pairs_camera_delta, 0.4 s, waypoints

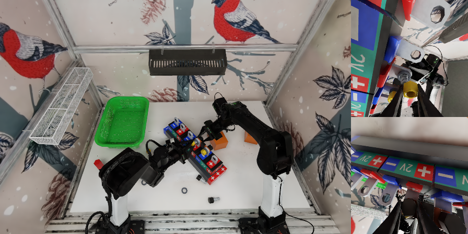R 130 109 881, -63 59 50, 53 80 -27, 26. L 78 130 850, 79 -48 38, -26 -83 -50, 24. Camera 887, 0 -64 -77

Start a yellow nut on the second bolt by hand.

R: position x=-3 y=+2 z=-1 rotation rx=+0.2 ry=-0.6 rz=-0.1 grip=-26 | L: position x=+0 y=+7 z=+9 rotation rx=-0.7 ry=-1.0 rz=+0.8 grip=-24
